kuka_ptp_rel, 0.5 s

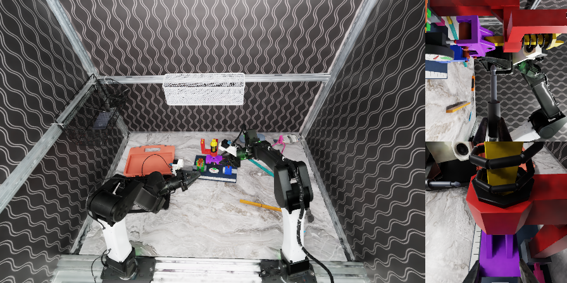R joints 13 124 95 -32 -55 -56, 449 -59 126, 8 86 -51, 99 -10 -1, 36. L joints -20 111 32 82 46 -91, 349 56 148, 42 -91 1, -1 0 100, 11. Camera -82 -44 870, 66 4 -75, 3 -100 -3

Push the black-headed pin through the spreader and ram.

R: GRIP(0.0)
L: PTP_REL {A1 -6.46, A2 1.48, A3 4.77, A4 -3.76, A5 -5.86, A6 0.47}
L: GRIP(0.0)
